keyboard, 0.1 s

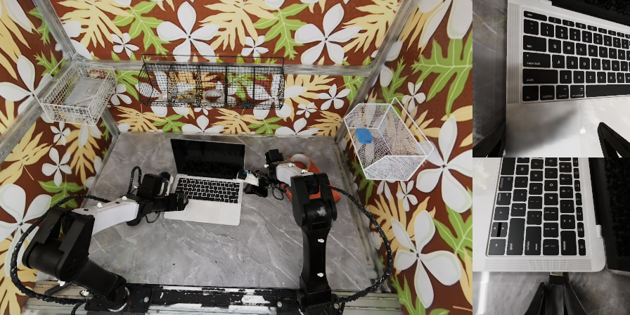R 53 874 502, -63 77 8, 10 -2 99, 19. L -241 856 434, 33 83 45, 94 -32 -10, 94. Camera 888, 0 79 61, 100 0 0

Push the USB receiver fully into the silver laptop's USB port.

R> x7 L> x1
